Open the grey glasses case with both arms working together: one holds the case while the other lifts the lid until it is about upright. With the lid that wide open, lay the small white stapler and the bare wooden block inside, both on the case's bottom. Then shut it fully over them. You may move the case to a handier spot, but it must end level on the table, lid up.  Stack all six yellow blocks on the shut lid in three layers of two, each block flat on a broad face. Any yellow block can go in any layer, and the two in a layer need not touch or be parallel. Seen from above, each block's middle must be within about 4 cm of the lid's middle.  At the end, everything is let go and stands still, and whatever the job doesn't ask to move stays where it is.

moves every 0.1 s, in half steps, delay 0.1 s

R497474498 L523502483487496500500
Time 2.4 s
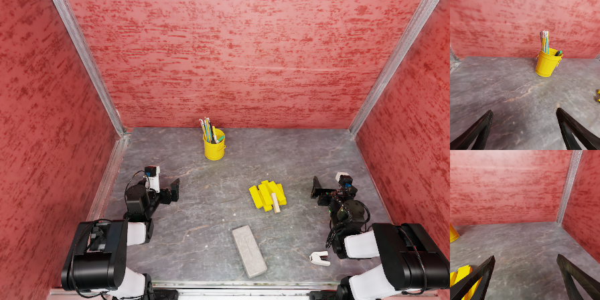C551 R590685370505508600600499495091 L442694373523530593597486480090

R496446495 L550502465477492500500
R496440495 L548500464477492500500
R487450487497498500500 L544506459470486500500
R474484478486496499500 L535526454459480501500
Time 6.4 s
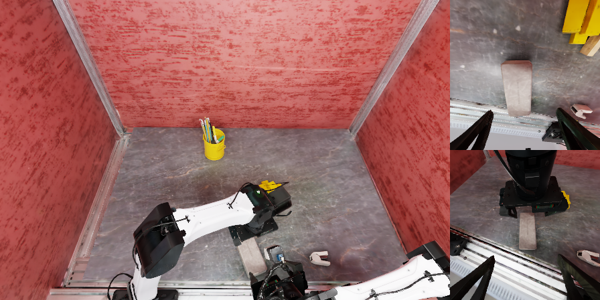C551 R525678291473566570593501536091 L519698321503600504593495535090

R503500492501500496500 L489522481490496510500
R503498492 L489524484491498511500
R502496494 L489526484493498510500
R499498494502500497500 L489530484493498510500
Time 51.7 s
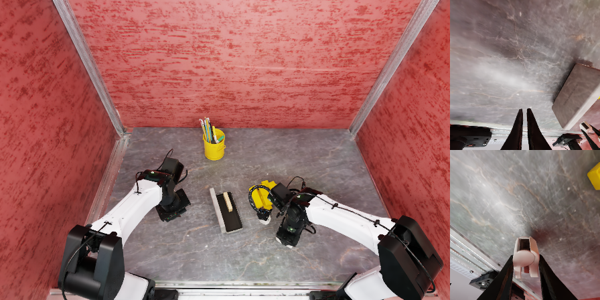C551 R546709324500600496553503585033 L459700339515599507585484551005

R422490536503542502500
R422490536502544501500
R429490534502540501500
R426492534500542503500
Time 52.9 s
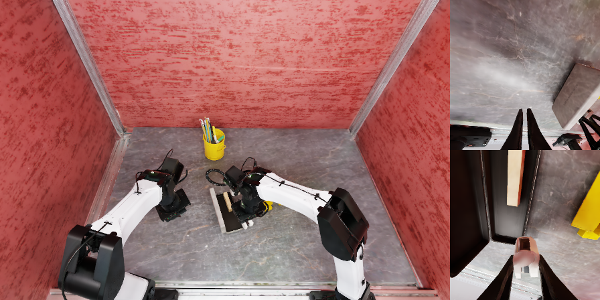C551 R514708340496600497589505545033 L459700339515599507585484551005

R465496513500522497500
R471496511500518497500
R477496510500514497500
R480500507501512498500
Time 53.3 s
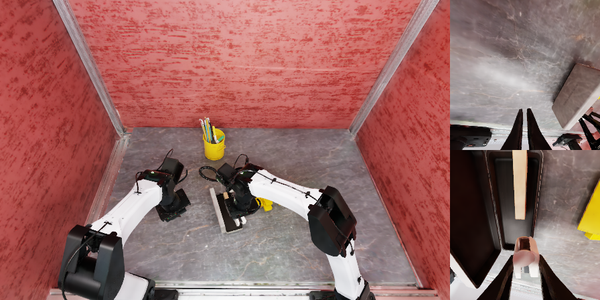C551 R509708342495600497593506535033 L459700339515599507585484551005

R481504505501510498500
R481506505501508498500
R478506509501508498500
R481504508503506500500
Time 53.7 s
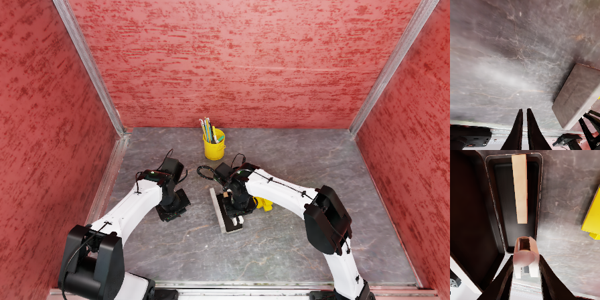C551 R507709343495600496595505530033 L459700339515599507585484551005

R486500505
R489498501
R490498503
R490498503
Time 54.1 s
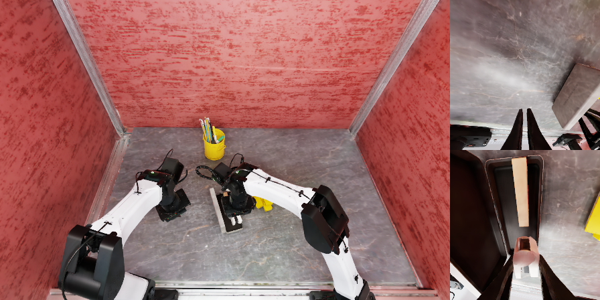C551 R506709343495600496596505528033 L459700339515599507585484551005

R490498503
R492498504
R495500504
hold
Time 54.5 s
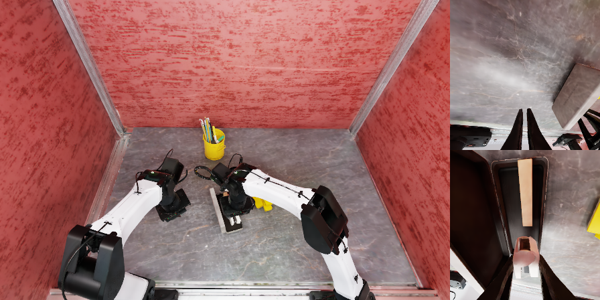C551 R505709343495600497596506528033 L459700339515599507585484551005

hold
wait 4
R502516501501498498500
R501532498
R501542498
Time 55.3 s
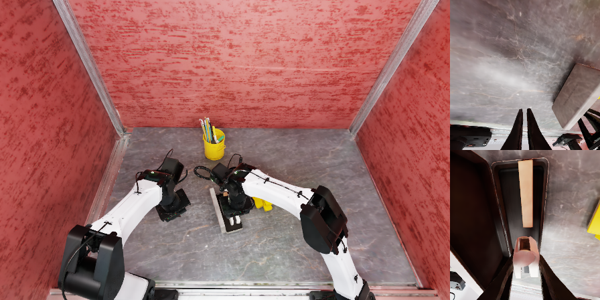C551 R504709343495600497596506528033 L459700339515599507585484551005

R504550495
R504538495
R502524497
R501512496
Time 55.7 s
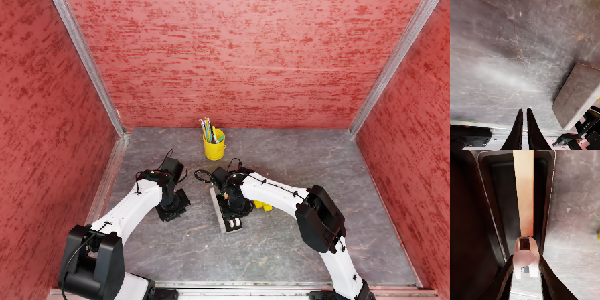C551 R505715343496600497596505528033 L459700339515599507585484551005

R504508495
R505508494500498497514
R505506494500498497514
R504504495498498499509
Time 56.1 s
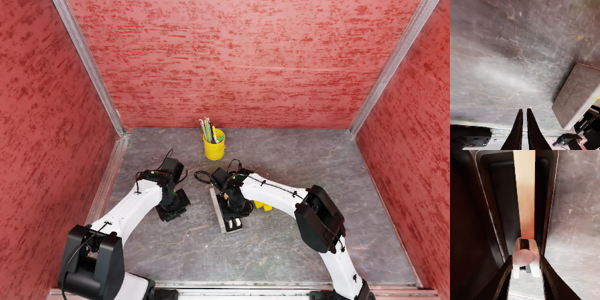C551 R504715343496600497596505529045 L459700339515599507585484551005

R502502497
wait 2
R503476500
R503452500
R509420502
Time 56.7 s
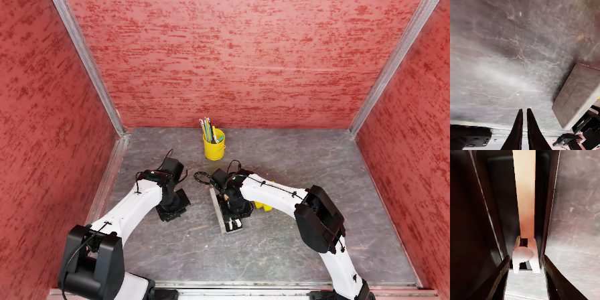C551 R505716342497600497596504529046 L459700339515599507585484551005

R510390507
R517384508
R522384504
R522410501
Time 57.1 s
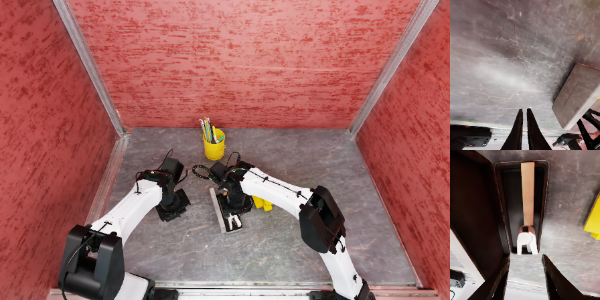C551 R505706343497600496595504530046 L459700339515599507585484551005

R518436499
R512458497
R508464499
R503464502504500505500
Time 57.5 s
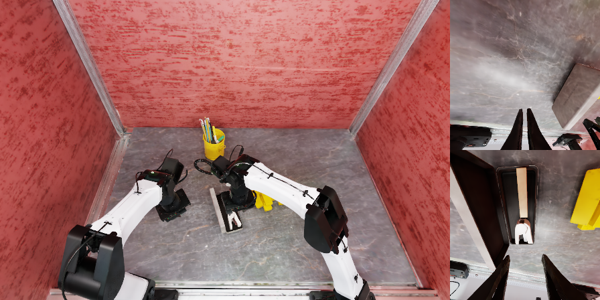C551 R507700343499600495596503529046 L459700339515599507585484551005

R502464504505500506500
R501466506505500506500
R499472504505500506500
R499484504
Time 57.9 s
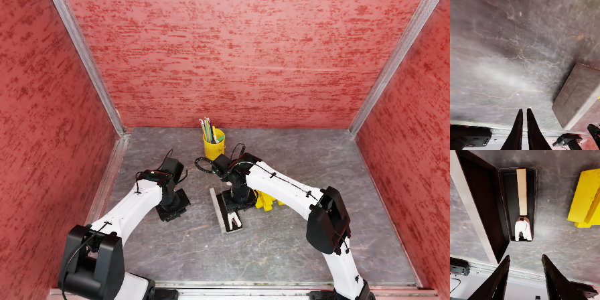C551 R507696343496600497595505530046 L459700339515599507585484551005

hold
R500506500
R500508500
R500508500
R500508500
R500508500
R500508500
R500508500
R498508499
R498508499
R498508499
R500506497
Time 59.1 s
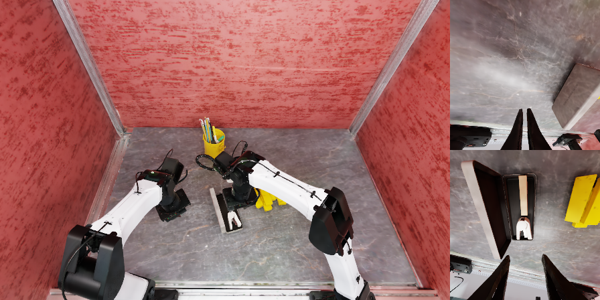C551 R507695344495600498595505530046 L459700339515599507585484551005

R501506498
R501506498
R501506498
R501506498
R526506515500498497500 L527504511500508500500
R550504533500496497500 L555508520500518500500
R563502543500494497500 L569510528500524500500
R569494551503492500500 L578510537502524501500
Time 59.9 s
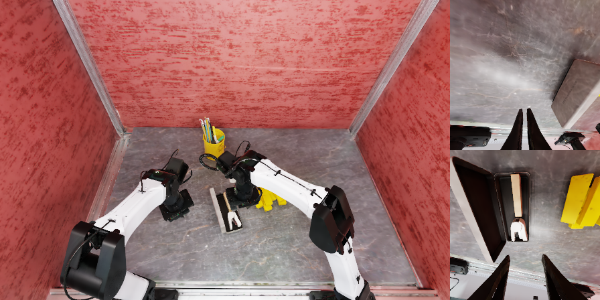C551 R513698347497600496595504529046 L465701340515599505589485544005

R569486548506488499500 L578510540503522500500
R572482548506486499500 L582508541503524500500
R552474537509486502500 L563508533503518500500
R554472539509486502500 L555506527501510498500
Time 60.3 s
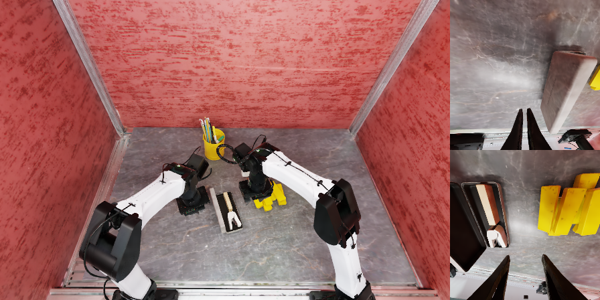C551 R524700355499600494595503532046 L477703345516599503593484532005

R561470542510486500500 L553506523501506498500
R571470549510486500500 L562506525501506498500
R560470541510488500500 L550508521
R561474542510488500500 L549508522
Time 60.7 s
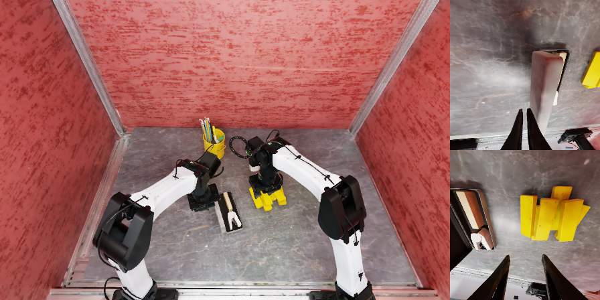C551 R533700360499600494594503535046 L484703347516599503595484528005

R561478542511486499500 L551508522
R564482544510484497500 L559510525
R561506545510486497500 L561510522
R558528542510488497500 L554512521
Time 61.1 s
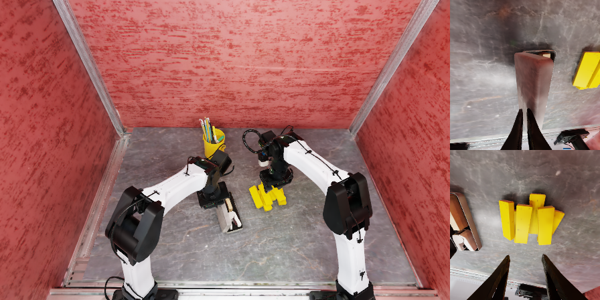C551 R542700366499600495592502539046 L492703350517599503595483527005

R537532531507490498500 L538510516
R521550521506490499500 L520486513
R508564519506492499500 L507462508499496504500
R503556512504494498500 L487442513499492504500
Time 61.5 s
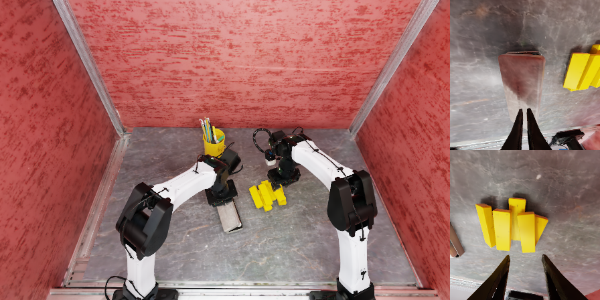C551 R549707370500600497591501542046 L498701353518598505594481527005

R500534513 L469438511496488505500
R498508516507498500500 L437460512495480506500
R500498513507498500500 L414472520495474506500
R502498507 L416480521496474505500
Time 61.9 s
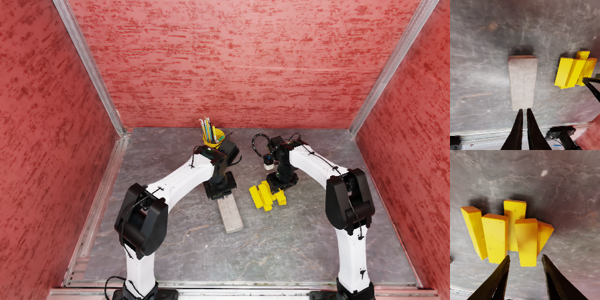C551 R549712371500600497590501544046 L495695355518598505593482532005

R502496504 L417484522499474504500
R503494502 L419492521499474504500
R502494501 L410496522499472504500
R500494500 L428498515499478504500
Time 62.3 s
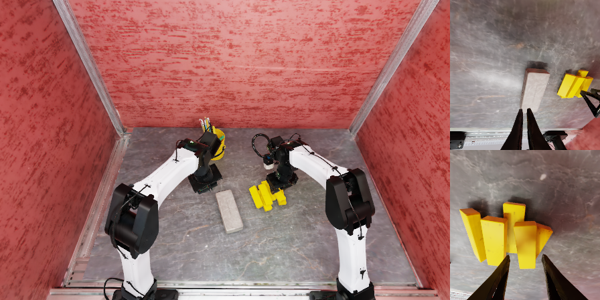C551 R549712371500600499590500544046 L482693360517598507588482545005

R500494500 L429498516500478503500
R500494500 L428498518500478503500
R500494500 L416498524500474503500
R500494500 L430496519500480503500
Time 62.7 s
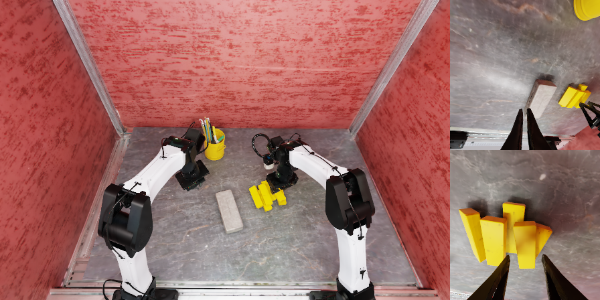C551 R549712371500600499590500544046 L471693364515599508581483555005

R500496500 L431496518500480503500
R500496500 L431496520500480503500
R500496500 L419496526500476503500
R500496500 L432496523500480503500
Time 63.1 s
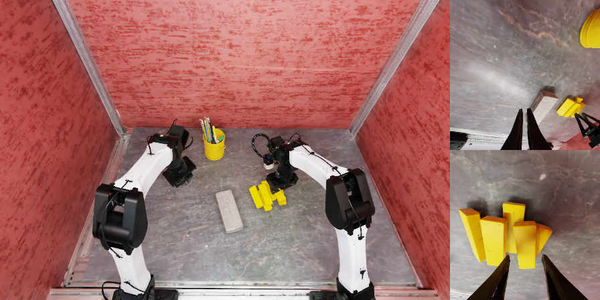C551 R549712371500600499590500544046 L460693368514599510574483565005

R500496500 L432496526500480503500
R500496500 L439498526499482502500
R500496500 L438502525499482502500
R500496500 L439508524496482502500
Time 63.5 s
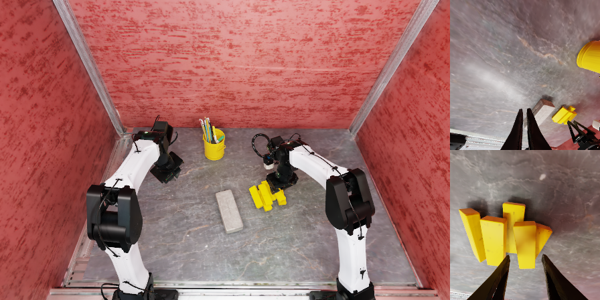C551 R549712371500600499590500544046 L449691372513598513566481573005

L455510516494486501500
L466510514496490502500
L470508512496492502500
L471508511496492502500
